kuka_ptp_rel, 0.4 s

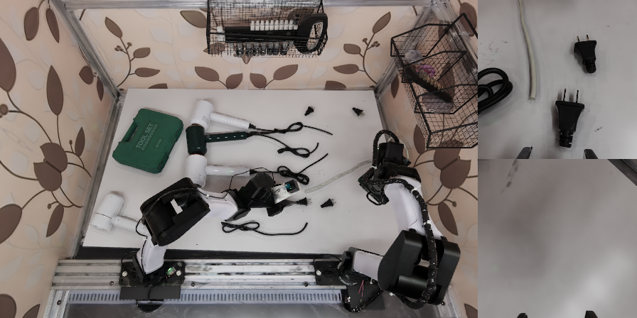R joints -15 74 48 -47 11 35, 245 -407 94, 22 -26 -94, -79 -62 -1, 33. L joints -58 116 53 30 18 12, 232 -143 51, 19 -84 -51, -98 -20 -2, 31. Camera -91 20 946, 47 1 -88, 0 -100 -2

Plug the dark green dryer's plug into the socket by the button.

R: GRIP(34.4)
L: PTP_REL {A1 -1.04, A2 6.47, A3 1.65, A4 8.75, A5 -0.43, A6 -1.71}
L: GRIP(31.7)
